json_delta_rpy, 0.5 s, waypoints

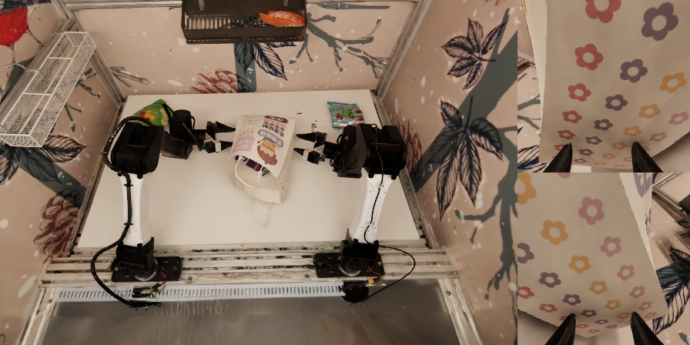R 417 -187 73, 39 92 -8, 51 -14 85, 50. L 448 55 82, 6 -99 -9, -51 5 -86, 50. Camera -182 -43 855, 52 0 -85, -2 -100 -2

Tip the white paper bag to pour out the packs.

{"right": {"position": {"x": -11.8, "y": 36.2, "z": 71.1}, "rotation": {"roll": -3.8, "pitch": -21.1, "yaw": 6.9}}, "left": {"position": {"x": -19.6, "y": 6.9, "z": 71.0}, "rotation": {"roll": -3.2, "pitch": -19.8, "yaw": 0.9}, "grip": 0.54}}
